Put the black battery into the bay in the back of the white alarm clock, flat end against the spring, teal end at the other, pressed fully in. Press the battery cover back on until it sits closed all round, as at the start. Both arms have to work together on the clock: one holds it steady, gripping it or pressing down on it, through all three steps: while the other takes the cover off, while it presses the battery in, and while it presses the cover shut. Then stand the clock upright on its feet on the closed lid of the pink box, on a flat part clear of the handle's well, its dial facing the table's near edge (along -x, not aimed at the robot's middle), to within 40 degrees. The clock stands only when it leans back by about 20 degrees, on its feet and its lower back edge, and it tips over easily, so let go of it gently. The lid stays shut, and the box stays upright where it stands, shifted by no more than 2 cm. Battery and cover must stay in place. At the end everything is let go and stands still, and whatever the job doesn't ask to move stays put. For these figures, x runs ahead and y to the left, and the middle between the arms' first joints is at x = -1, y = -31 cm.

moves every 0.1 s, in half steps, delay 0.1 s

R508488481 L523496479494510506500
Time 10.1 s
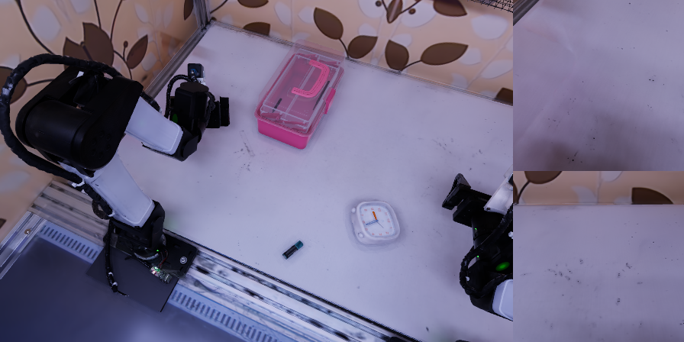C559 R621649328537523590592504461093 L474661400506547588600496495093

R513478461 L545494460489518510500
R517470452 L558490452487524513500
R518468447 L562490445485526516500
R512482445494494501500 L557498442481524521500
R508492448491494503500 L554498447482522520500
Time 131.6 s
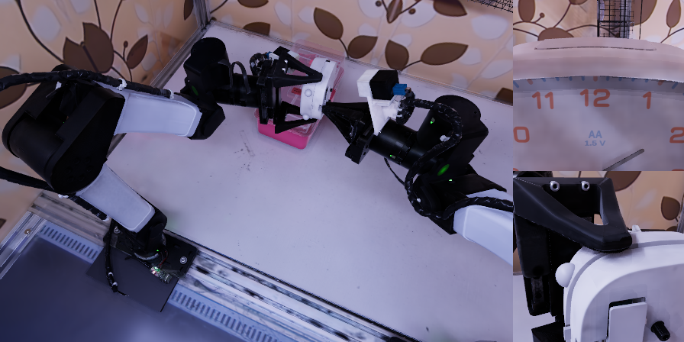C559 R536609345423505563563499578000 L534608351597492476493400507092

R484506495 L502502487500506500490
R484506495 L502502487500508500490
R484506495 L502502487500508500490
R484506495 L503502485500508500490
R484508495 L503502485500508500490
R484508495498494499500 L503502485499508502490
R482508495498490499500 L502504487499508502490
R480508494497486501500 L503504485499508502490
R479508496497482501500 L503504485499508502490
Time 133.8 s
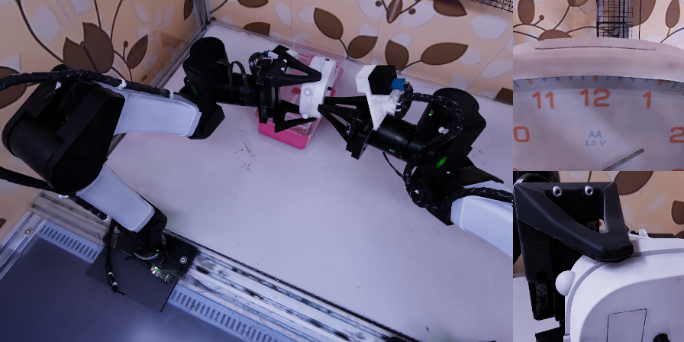C559 R535609347419504559559499581008 L533607351597491475493400505092

R486512489496490499500 L504502486499506502490
R486512489496490499500 L504502486499506502490
R486512489496490499500 L504502486499506502490
R490512486496490499500 L504502486499506502490
R493510486496490499500 L504502486499506502490
R496510483496490499500 L504502486499506502490
R502510482496490499500 L504502486499506502490
R506510480496490499500 L504502486499506502490
R509510479496492499500 L503502488
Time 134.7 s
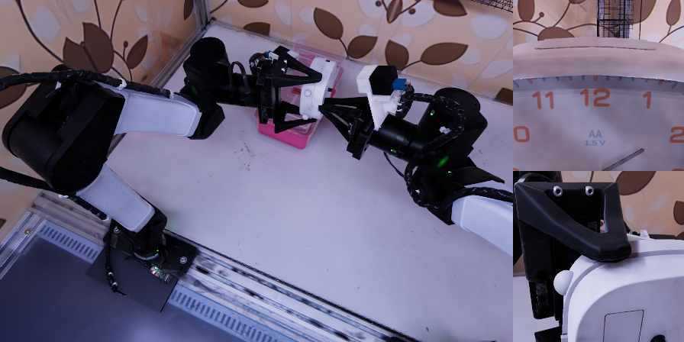C559 R535609346418504557557499582007 L533608350596492475493400506092

R514510478496494499500 L501502491
R519508479 L502502494
R521506478 L501500496
R524506478
R526504479
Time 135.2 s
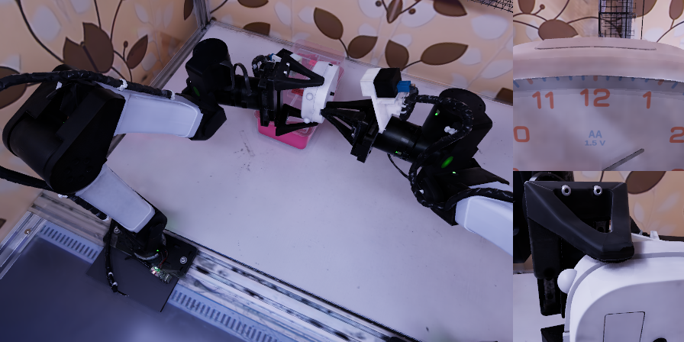C559 R536609344416504554554500584007 L534608348596492472494400506092

R529504481 L498500506
R529504485 L498498511
R525506487 L497498512500494500490
R518508488 L498498513500494500490
R516510486 L500498512501494498490
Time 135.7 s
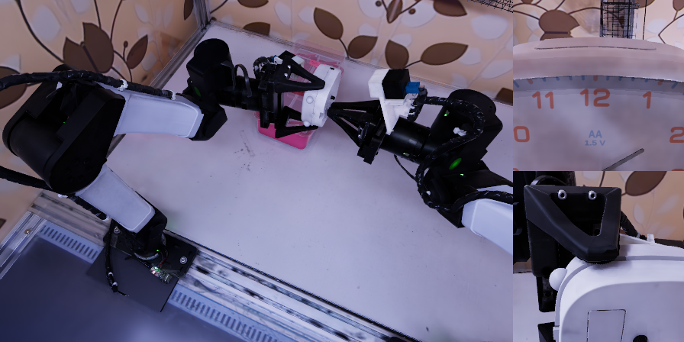C559 R538608343416504554554499584007 L534608347595493469495400507092

R516510486 L501496510
R516510486 L499496509
R511506490 L500496507
R504504493 L500496507
R502504497 L498498506
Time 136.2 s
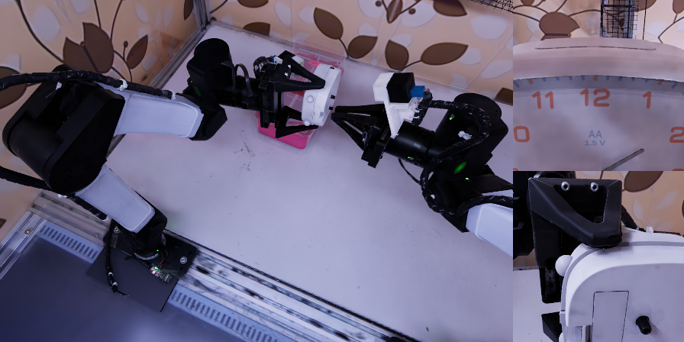C559 R540609342416505554554500584007 L534608347595493470495400507092

R501504498 L498498503
hold
hold
hold
hold
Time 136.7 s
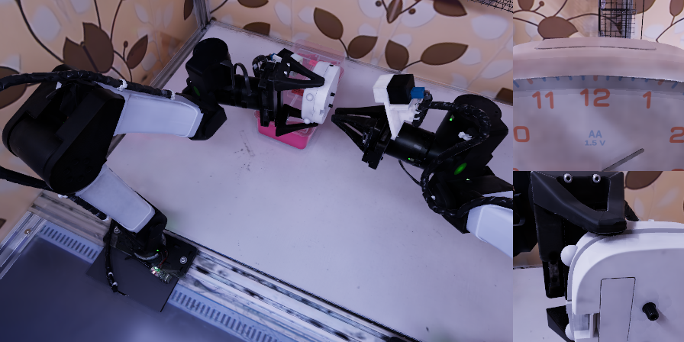C559 R540610342416505554554501584007 L534608348595492471493400506092

hold
hold
R500498507500500500493
R498496513499498502493
R499494521498496503500
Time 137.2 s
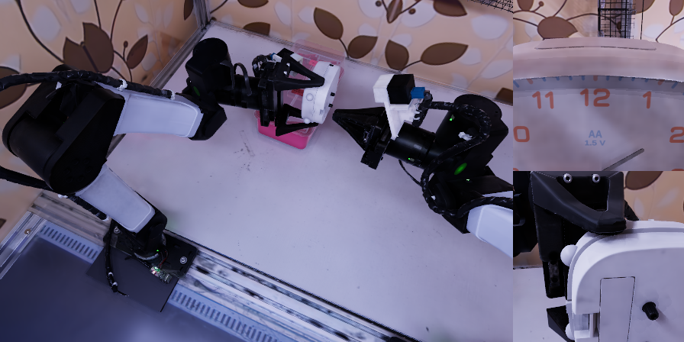C559 R540610342416505554554500584000 L534608348595492471493400506092

R498494525498494503500
R493494526
R488496523
R482496520
R480496520
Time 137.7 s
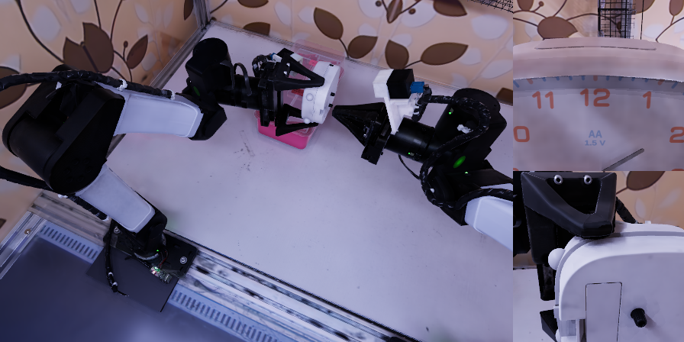C559 R540610344415505553553501585000 L534608348595492471493400506092

R479496522
R474496521
R474494521
R476494522
R481492521
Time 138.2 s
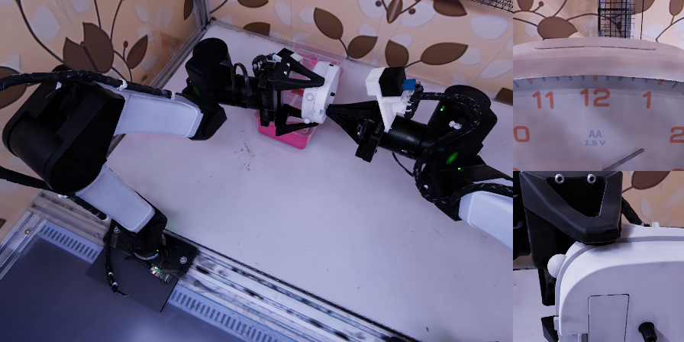C559 R537610345414506551551502586000 L534608348595492471493400506092

R487492520
R491492518
R491492518
R489492517
R489492517
R490494515
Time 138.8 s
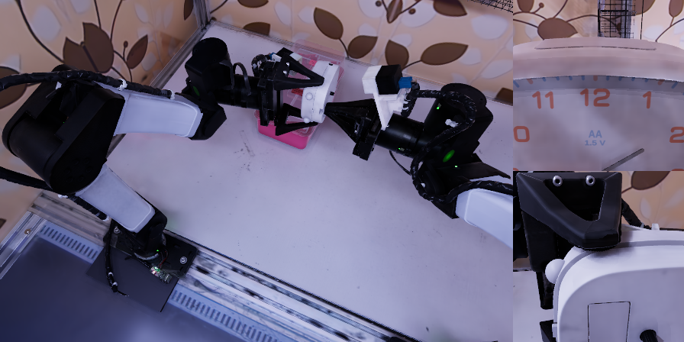C559 R536610346415505552552502586000 L534608349596492473493400506092

R493494510 L503502495
R495494504 L503502492
R494496501 L504502491
R494496498 L502502489
R494496498 L502502489
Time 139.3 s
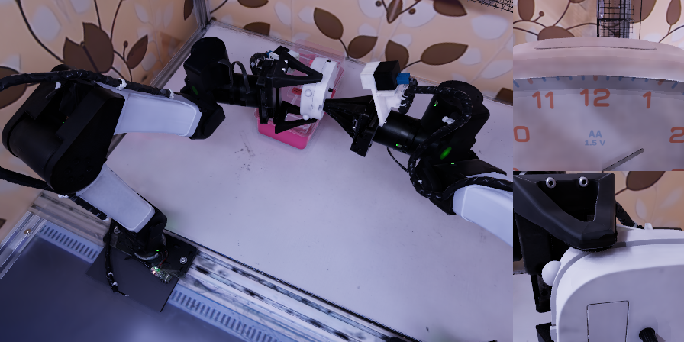C559 R536610348415505553553503585000 L533607350596492475493400506092

R503494495 L502502489
R511494490 L502502489
R519494486 L502502489
R526494481 L502502489
R542494475 L502502489
R550494468 L502502489
R553498463
R536504466 L499502509
R529508466 L498502511
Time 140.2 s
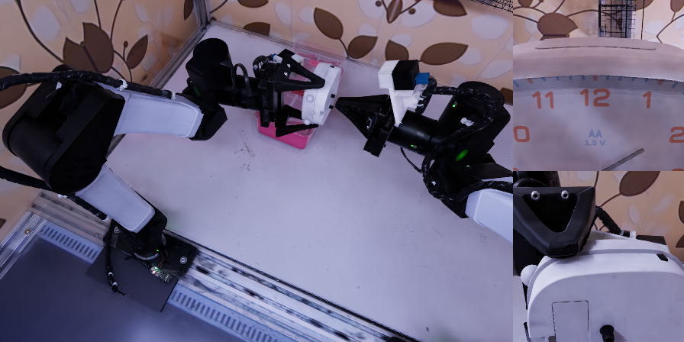C559 R542607346416503554554501584000 L534608347595492470493400506092

R527512470496496499500 L498502511
R530514469494498498500 L500500507
R531514470494498498500 L500502507
R528514471494496498500 L501502506
R528516471494496498500 L501500506
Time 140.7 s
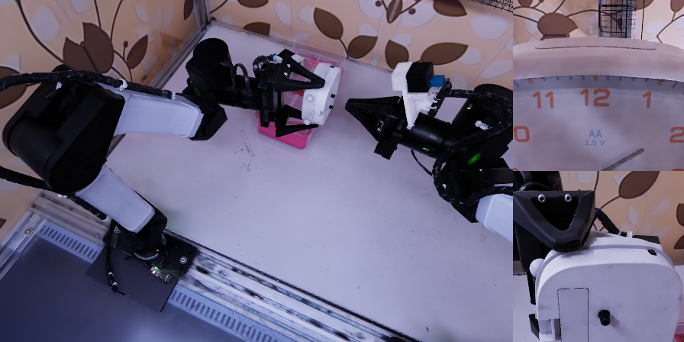C559 R546606344416502554554501584000 L534608347595492470494400506092

R526518471494496498500 L501500506
R520520473494496498500 L499500504
R515518474495496497500 L499500504
R512518477495498497500
R512518477494498498500
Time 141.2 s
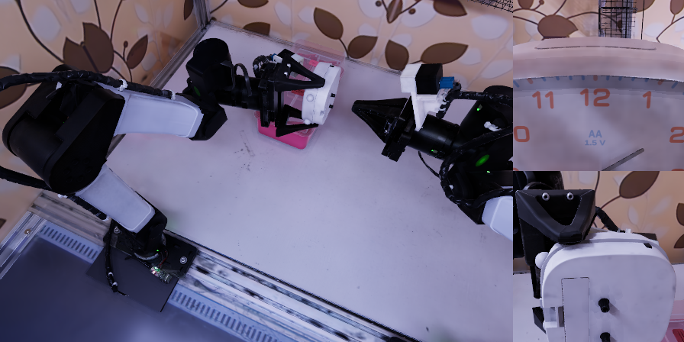C559 R547606343415502553553501585000 L534608348595492471494400506092

R513516480494498498500
R513518480494498498500
R510514485
R505510489
R502506494
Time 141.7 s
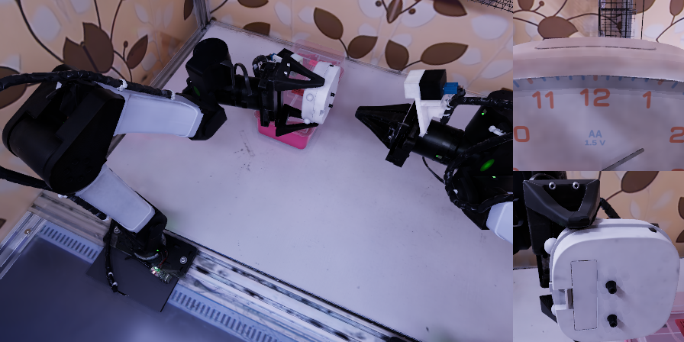C559 R549608341415504553553503585000 L534608348595492471494400506092

hold
hold
hold
hold
R526496486 L495506511512492508490
R551494469 L493512522525484514490
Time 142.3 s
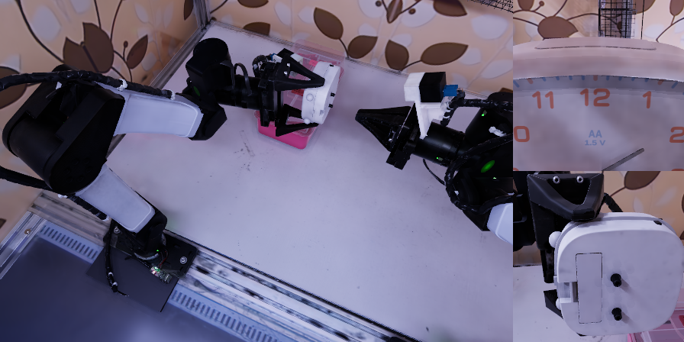C559 R550608340415504552552503585000 L534609348596493472494400505092

R570494455 L489512531533478519490
R570492448 L490504534542476520490
R537500462500494500500 L489506538545476522490
R511506476497492501500 L488514537546476525490
R492510490494492501500 L488518537545476527490
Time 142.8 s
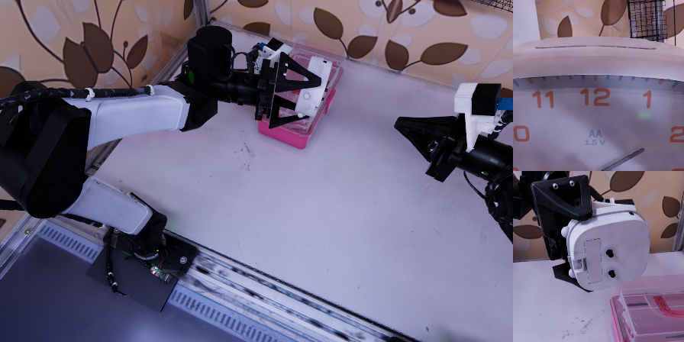C559 R563606333417503555555501583000 L532612355599510488508402484092

R493508496494494501500 L487514535546476525490
R494506498 L487508535549478524490
R496504499 L486500536550478523490
R496504502 L489494536551478521490
R498502503 L489488536551478521490
